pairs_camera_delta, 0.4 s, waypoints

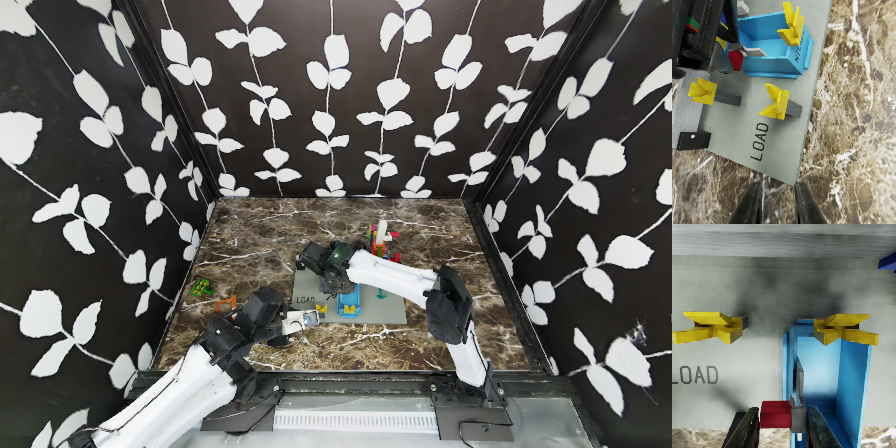R 4 194 847, 0 40 92, 100 1 -1, 28. L -110 261 752, 47 13 88, 19 95 -24, 21. Camera 883, 1 -63 -77

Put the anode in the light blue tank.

R: position x=+1 y=+8 z=+6 rotation rx=-0.1 ry=+0.2 rz=-0.2 grip=-28 | L: position x=+0 y=+0 z=+0 rotation rx=-0.2 ry=-0.3 rz=-0.2 grip=-1
